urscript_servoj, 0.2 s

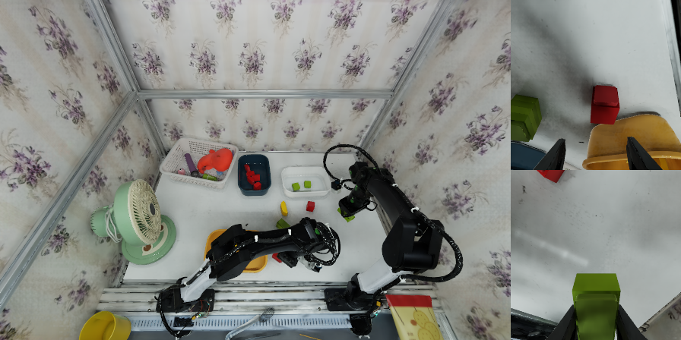R joints -5 95 78 -74 1 -31, 289 -325 125, 0 0 -100, 46 -89 0, 31. L joints -75 126 108 -81 -14 48, 149 -61 79, 20 21 -96, -84 54 -5, 52. Camera -123 64 889, 64 -1 -77, -1 -100 1
servoj([-0.0945, 1.6665, 1.3640, -1.2908, 0.0238, -0.5447]) # right
rq_move(166) # right
servoj([-1.3056, 2.1916, 1.8884, -1.4053, -0.2415, 0.8384]) # left
rq_move(108) # left

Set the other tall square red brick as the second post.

rq_move(255) # right
servoj([-1.3210, 2.2206, 1.9077, -1.4419, -0.2390, 0.8893]) # left
rq_move(109) # left
